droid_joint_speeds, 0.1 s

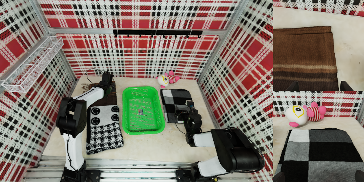R joints 3 89 15 60 7 0, 378 -306 114, 97 -8 -25, -7 -100 3, 87. L joints -13 120 89 -13 -16 -14, 559 221 115, 73 11 -67, 14 -99 -1, 52. Camera -67 20 807, 65 -1 -76, 0 -100 1

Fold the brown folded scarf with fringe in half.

[0.00, 0.00, 0.00, 0.00, 0.00, 0.00, 0.00, -0.01, 0.38, 0.61, -0.42, 0.10, 0.02, 0.47]
